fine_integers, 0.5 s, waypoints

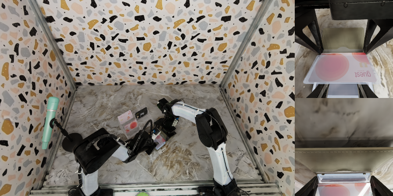R 318 -55 26, -22 25 -94, -77 -63 1, 84. L 278 -7 26, 51 -61 -60, -77 -64 -1, 44. Camera -129 60 893, 65 -3 -76, -3 -100 2
31825,-5516,2599,-26881,12753,4603,8414,27754,-691,2621,22759,-10718,11432,4378

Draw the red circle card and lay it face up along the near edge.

35214,-9610,3099,-27903,13156,2116,8126,27379,-296,1652,23055,-10838,11019,4460
